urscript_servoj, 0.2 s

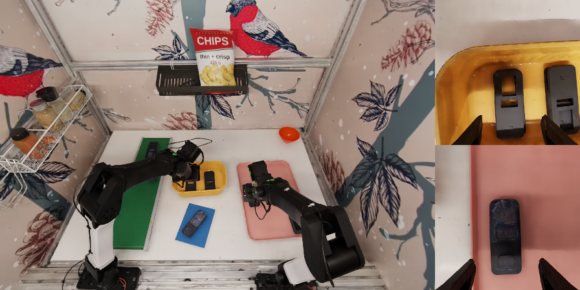R joints 20 84 46 -27 7 11, 317 -217 64, 44 3 -90, 10 -100 1, 66. L joints -34 113 84 -40 -10 -38, 388 73 69, 38 -3 -92, 7 -100 7, 61. Camera -131 -86 847, 68 4 -74, 4 -100 -1
servoj([0.3437, 1.4576, 0.8083, -0.4705, 0.1252, 0.1897]) # right
rq_move(64) # right
servoj([-0.5962, 1.9752, 1.4655, -0.7045, -0.1741, -0.6587]) # left
rq_move(78) # left

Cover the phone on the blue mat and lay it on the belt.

servoj([0.3297, 1.4608, 0.8059, -0.4224, 0.0916, 0.1590]) # right
rq_move(65) # right
servoj([-0.6030, 1.9859, 1.4517, -0.6906, -0.2038, -0.6650]) # left
rq_move(76) # left
